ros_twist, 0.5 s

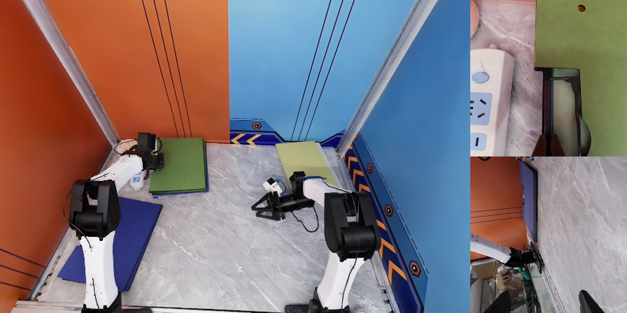R 311 -137 105, -7 94 -35, 2 -35 -94, 55. L 578 298 64, 59 14 -80, 12 -99 -8, 6. Camera -56 -40 835, 65 -2 -76, -2 -100 1

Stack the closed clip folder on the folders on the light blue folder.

right_twist: {linear: {x: 0.000, y: 0.000, z: 0.000}, angular: {x: 0.00, y: 0.00, z: 0.00}}
right_gripper: {position: 0.056}
left_twist: {linear: {x: 0.000, y: -0.001, z: -0.009}, angular: {x: -0.01, y: 0.00, z: 0.00}}
left_gripper: {position: 0.000}
